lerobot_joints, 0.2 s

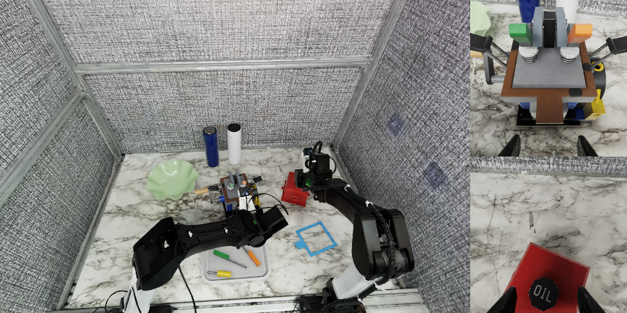R joints 1 92 58 -8 0 -1, 446 -298 146, 75 1 -66, 2 -100 2, 51. L joints -66 116 87 -40 -53 -66, 304 -43 139, 82 14 -55, 18 -98 2, 46. Camera -124 6 885, 68 -3 -73, -5 -100 -1
{"right_j1.pos": 1.1, "right_j2.pos": 92.1, "right_j3.pos": 57.8, "right_j4.pos": -7.9, "right_j5.pos": -0.1, "right_j6.pos": -0.7, "right_grip.pos": 55, "left_j1.pos": -65.5, "left_j2.pos": 115.9, "left_j3.pos": 86.8, "left_j4.pos": -39.9, "left_j5.pos": -53.3, "left_j6.pos": -65.9, "left_grip.pos": 50}

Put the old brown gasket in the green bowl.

{"right_j1.pos": 1.1, "right_j2.pos": 92.1, "right_j3.pos": 57.8, "right_j4.pos": -7.9, "right_j5.pos": -0.1, "right_j6.pos": -0.7, "right_grip.pos": 56, "left_j1.pos": -65.9, "left_j2.pos": 118.1, "left_j3.pos": 88.5, "left_j4.pos": -41.0, "left_j5.pos": -57.0, "left_j6.pos": -65.9, "left_grip.pos": 50}
